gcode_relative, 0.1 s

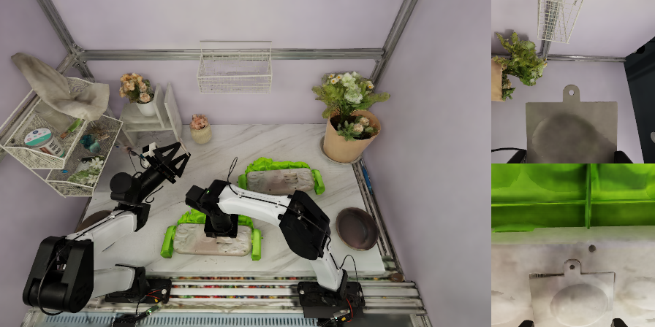R 163 39 77, -7 -1 -100, -2 -100 1, 50. L 335 161 309, 67 -69 27, -10 27 96, 53. Camera -139 -46 894, 59 2 -81, 2 -100 -1

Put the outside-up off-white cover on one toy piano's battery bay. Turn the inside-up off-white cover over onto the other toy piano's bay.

T1 G91 G1 X0.1 Y0.5 Z-1.5 A0.3 B-0.4 C0.0 S8.0
T2 G91 G1 X0.0 Y0.0 Z0.0 A0.0 B0.0 C0.0 S37.8
